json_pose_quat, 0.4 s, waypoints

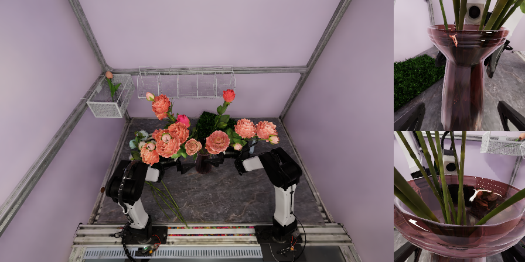R 346 17 153, 0 100 2, 100 0 6, 93. L 332 93 134, 26 -96 -8, -97 -26 2, 92. Camera -121 60 878, 65 0 -76, 0 -100 -1
{"right": {"position": [0.346, 0.017, 0.153], "rotation": [0.492, -0.480, -0.508, -0.519], "gripper": 0.093}, "left": {"position": [0.332, 0.093, 0.134], "rotation": [0.420, 0.588, -0.440, 0.533], "gripper": 0.092}}

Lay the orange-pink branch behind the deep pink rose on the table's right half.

{"right": {"position": [0.346, 0.003, 0.137], "rotation": [0.502, -0.507, -0.499, -0.492]}, "left": {"position": [0.333, 0.081, 0.134], "rotation": [0.425, 0.581, -0.434, 0.542], "gripper": 0.093}}
